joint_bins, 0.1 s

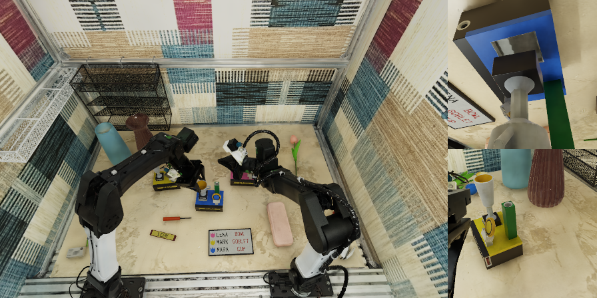R joints 18 95 52 20 -49 -16, 380 -57 192, 36 89 -26, 92 -39 -4, 0. L joints -32 114 100 -67 24 -103, 314 23 139, -13 -42 -90, 94 -35 3, 43. Camera -116 -60 887, 62 -1 -78, -3 -100 -1

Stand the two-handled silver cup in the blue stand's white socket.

128 128 128 128 128 128 0 128 128 128 128 128 128 0
